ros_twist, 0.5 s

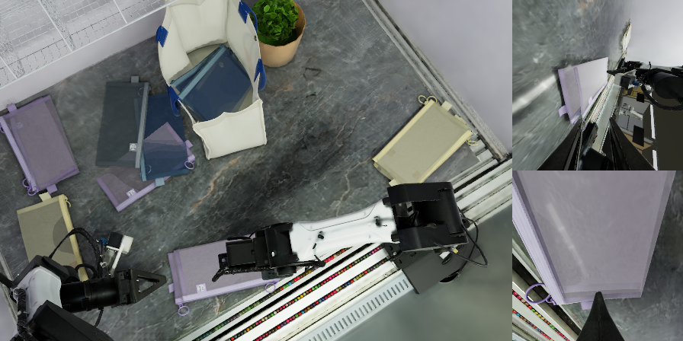R 139 29 18, 3 6 -100, 92 -38 1, 0. L 211 267 81, -28 -84 -47, -14 -45 88, 36. Camera 102 87 1010, 22 -13 -97, -51 -86 0

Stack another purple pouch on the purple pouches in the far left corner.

right_twist: {linear: {x: 0.000, y: 0.000, z: 0.000}, angular: {x: 0.00, y: 0.00, z: 0.00}}
right_gripper: {position: 0.000}
left_twist: {linear: {x: 0.002, y: -0.041, z: -0.060}, angular: {x: 0.02, y: -0.05, z: 0.00}}
left_gripper: {position: 0.036}
